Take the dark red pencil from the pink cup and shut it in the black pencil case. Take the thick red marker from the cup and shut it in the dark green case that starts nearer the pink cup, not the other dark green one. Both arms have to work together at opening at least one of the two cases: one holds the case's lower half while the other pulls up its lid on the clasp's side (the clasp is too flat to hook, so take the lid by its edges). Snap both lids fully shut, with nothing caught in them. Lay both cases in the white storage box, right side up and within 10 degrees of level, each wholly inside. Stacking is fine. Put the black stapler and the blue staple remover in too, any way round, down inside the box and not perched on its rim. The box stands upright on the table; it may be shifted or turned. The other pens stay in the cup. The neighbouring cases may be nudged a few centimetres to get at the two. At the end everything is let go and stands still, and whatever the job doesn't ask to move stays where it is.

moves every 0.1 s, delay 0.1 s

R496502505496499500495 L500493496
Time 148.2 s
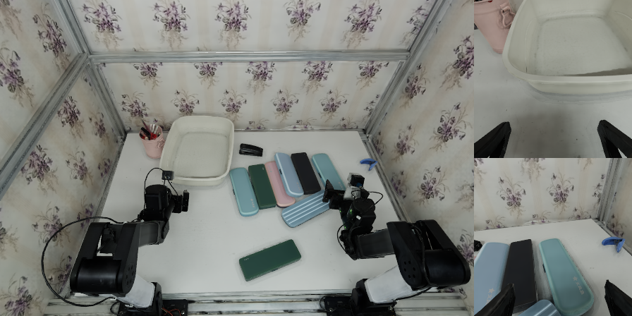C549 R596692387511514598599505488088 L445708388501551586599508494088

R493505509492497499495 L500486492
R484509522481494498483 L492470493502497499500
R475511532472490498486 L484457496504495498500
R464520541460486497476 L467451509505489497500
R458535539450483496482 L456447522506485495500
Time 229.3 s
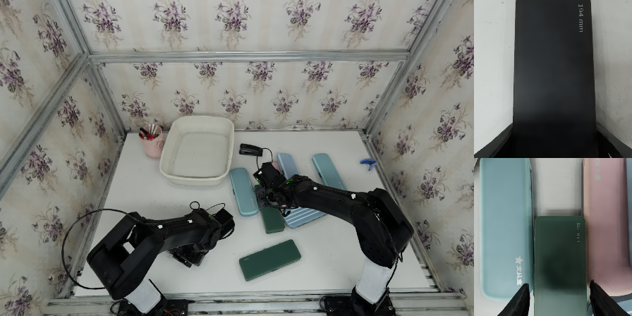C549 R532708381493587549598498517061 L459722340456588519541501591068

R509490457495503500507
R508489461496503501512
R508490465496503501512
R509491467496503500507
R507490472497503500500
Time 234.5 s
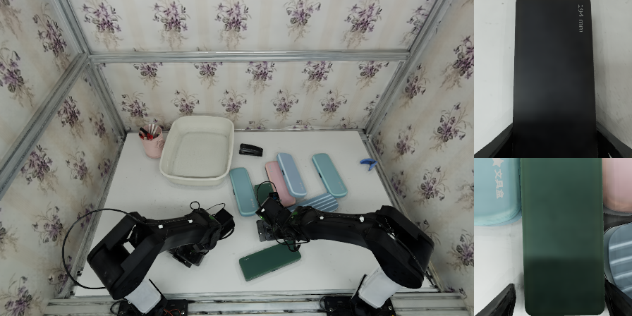C549 R536719358495589544599498515078 L459722340455587519541501591068

R495501505500499501460
R496501502500499501460
R497501501499499501460
R498501500499499501460
R498501500
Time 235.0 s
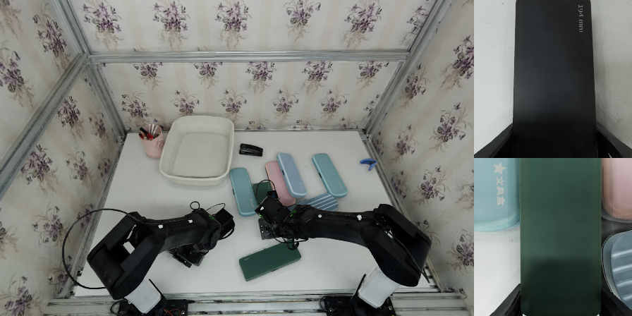C549 R535719359494589545599498516069 L459722340455587519541501591068

hold
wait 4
R501501493 L500490500
R502500487 L500480500
R504500481 L499460514500507500490
R506500476 L500443529501514498490
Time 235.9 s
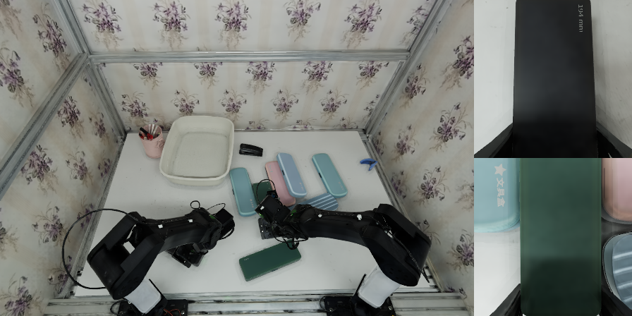C549 R535719359493589545599499517069 L458720340454587518541503591068

R507500477 L498430547502523498490
R508500484 L494427555501530500490
R509500490499502498514 L492436561500536502490
R509500491499502498512 L492444565499539503490
R509500491499502498511 L495459574500541503490
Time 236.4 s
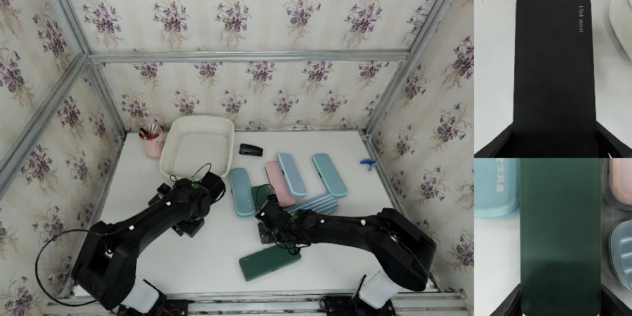C549 R534719355491589545598501517074 L457697359462588529561500579068

R509500491 L500472583500542501490
R507501501 L503485591501542500490
R502500513 L505488597503543498490
R501501514 L507485601507543496490
R499501512 L508482604509543496490
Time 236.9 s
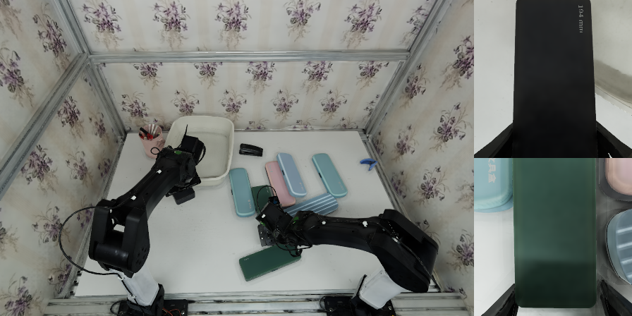C549 R536720354493590544599500516079 L452694387474591533587508548068

R498500508 L508482602510542496490
R497500507 L508484598510541496490
R497500507501499499460 L508497582510534496490
R497500506501499499460 L507509566509528497490
R498499504501499500460 L508527546507520497490
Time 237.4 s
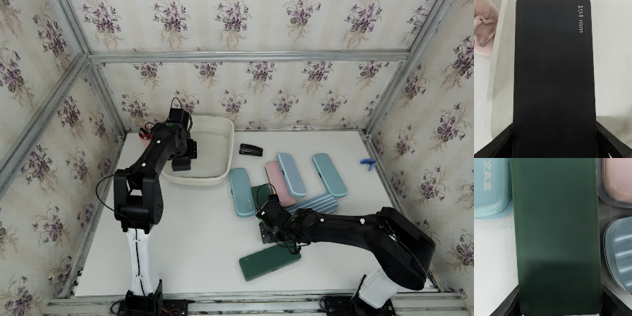C549 R536720356494590544599499516069 L450698421493591540599504510068

R499499503501500500460 L508536540509514497490
R500499502501500500460 L507534536511509497490
L505531534513506497490
R499489502 L504520531513504496490
R499479502 L504513527513503496490
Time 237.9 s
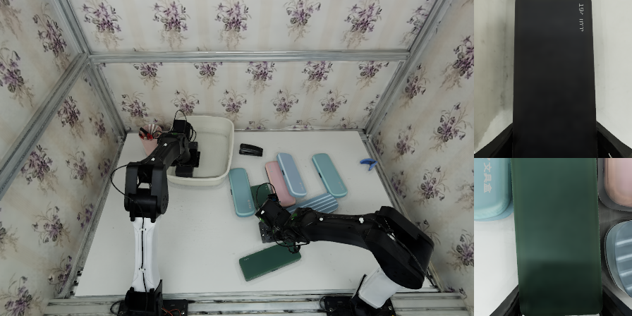C549 R535720356494590544599499517069 L451718428498592538600503498068

R500462501 L503508519509503497490
R501448500 L502504514507503497490
R496437496501496501490 L502502511505503498490
R490434491500492500490 L502501509504503498490
R468455480498484498490 L502500508504503498490
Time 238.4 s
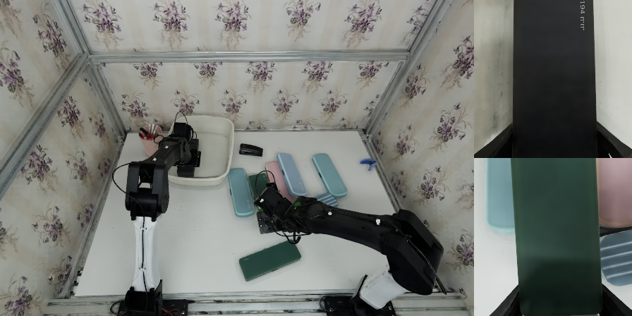C549 R532704359491588546598501518069 L452720431499590544600502498068

R448478470497477496490 L502500507504503498490
R431497461496472495490 L502500506503502498515
R426508462496471495490 L502499505502502498515
R425507465497472497490 L501498504502501499513
R424502468498472499490 L502498503
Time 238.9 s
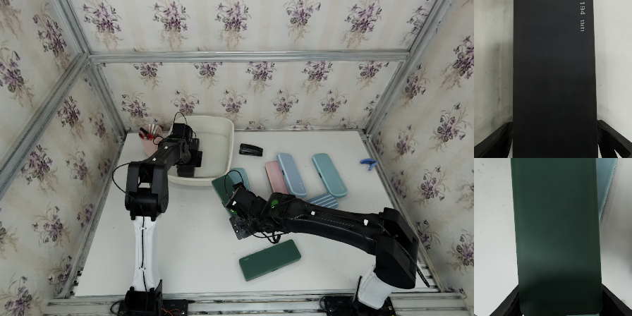C549 R507696350479589541588499547069 L452721433501589546600501496081

R429513471499472500490 L501487499
R437529472499471500490 L500477494
R452547476499473499490 L500467490
R459555481499475501490 L500458487
R469544487500482503490 L500458488
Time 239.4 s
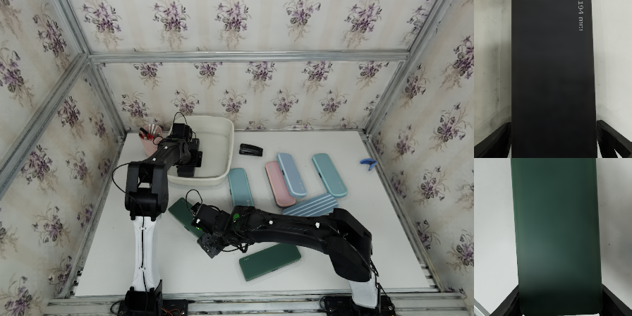C549 R482707342470590530568498573069 L452721432502589545600501495081

R480535490500489504490 L500460494503500500500
R487518492500494504490 L500466497504500500500
R491507492500496504490 L500472498503500500500
R493502492499497504490 L500473499504499500500
R495502492499498502490 L500472500504499500500
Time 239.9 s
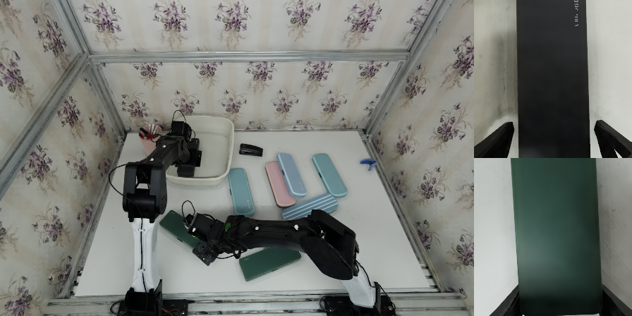C549 R477718341466590528560498580069 L452717429501590543600501495081

R497503491 L500473501505499500500
R498502492 L500480502504499500500
R498502493 L500490502
R500502495 L500501500
R500501498 L500505500
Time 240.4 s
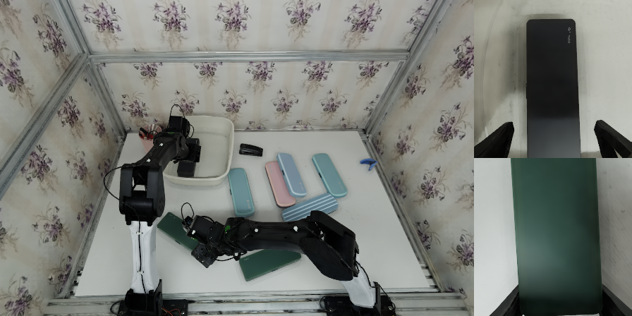C549 R476718340464589526558499581069 L452709430502588547600501495081

L501505500
L501505500
L501505500
L500505500
L499504500
L499504500
L500504500
L500504500
L500504500
L500504500
L500504500
L500504500
L500504500
L500504500
L500503500
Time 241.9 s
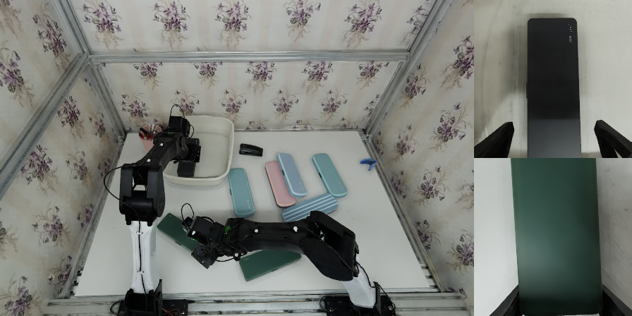C549 R476719339464590526558500581069 L452710430501588547600501496081

hold
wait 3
L500490500
L500480500
L500462499
L500445500501499499500
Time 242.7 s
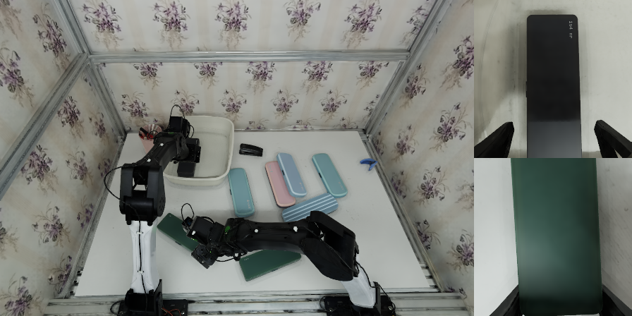C549 R476719339464590526558500581069 L452709429501589546600501496081

L499431486500492499500
L499426471498486499500
R500499500500500500520 L497437445497478499500
R500500500500500500520 L497439429498474500500
R500499500500500501518 L496452414500471500500
